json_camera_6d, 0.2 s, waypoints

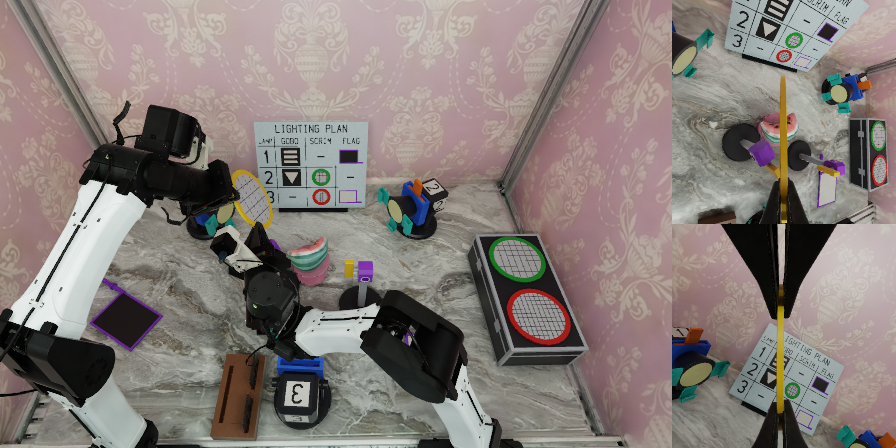R -153 10 789, -14 -85 51, 87 -36 -35, 4. L -193 -53 754, 40 9 91, 87 -36 -34, 4. Camera 879, 1 -63 -77
{"right": {"position": [-0.153, 0.010, 0.789], "rotation": [-0.475, -0.393, -0.788, 0.868, -0.356, -0.346], "gripper": 0.004}, "left": {"position": [-0.193, -0.053, 0.754], "rotation": [-0.296, -0.930, 0.218, 0.869, -0.357, -0.343], "gripper": 0.004}}

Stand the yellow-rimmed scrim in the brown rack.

{"right": {"position": [-0.153, 0.010, 0.788], "rotation": [-0.475, -0.395, -0.786, 0.868, -0.355, -0.346], "gripper": 0.016}, "left": {"position": [-0.193, -0.054, 0.754], "rotation": [-0.306, -0.928, 0.213, 0.868, -0.364, -0.337], "gripper": 0.000}}
